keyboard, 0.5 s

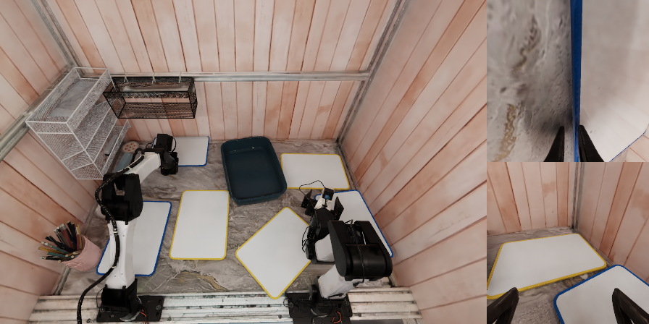R 306 770 465, 37 13 92, 93 -2 -37, 94. L -334 865 688, -1 88 47, 1 -47 88, 16. Camera 881, 0 77 64, 100 0 0

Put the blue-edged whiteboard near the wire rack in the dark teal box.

L> f2 w13 k4
